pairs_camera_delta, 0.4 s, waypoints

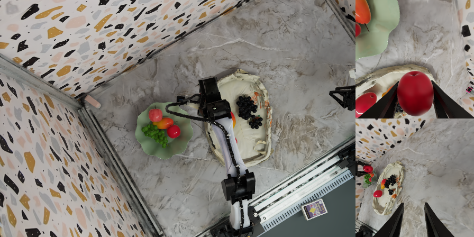R 589 -99 1283, -64 -34 69, 77 -33 55, 38. L 104 -73 1321, -8 -19 98, 8 -98 -18, 56. Camera 1430, 0 -13 -99

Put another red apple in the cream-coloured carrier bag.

R: position x=+0 y=+0 z=+0 rotation rx=+0.0 ry=+0.0 rz=-0.1 | L: position x=+72 y=-24 z=+26 rotation rx=+0.5 ry=+1.2 rz=+12.6 grip=-3
